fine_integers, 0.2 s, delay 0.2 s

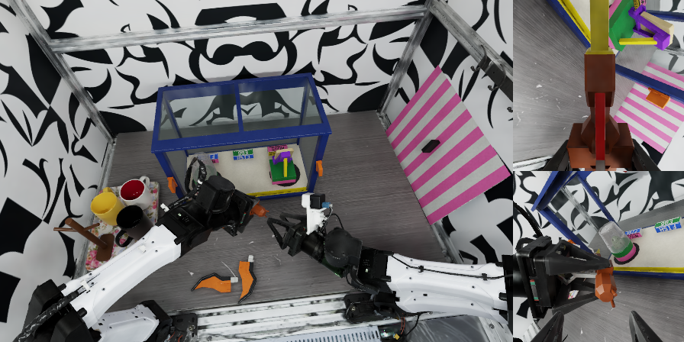R 196 -38 225, 72 67 -16, 47 -65 -61, 57. L 252 25 197, 43 -61 -67, 55 -41 73, 44. Camera -93 30 889, 56 -4 -83, -10 -99 -3
19630,-3753,22529,-19052,-831,-12401,5677,25221,2520,19687,21129,9278,2105,4355

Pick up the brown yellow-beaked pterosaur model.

19629,-3753,22531,-19055,-814,-12417,5610,25054,2005,21648,20602,8780,2115,0
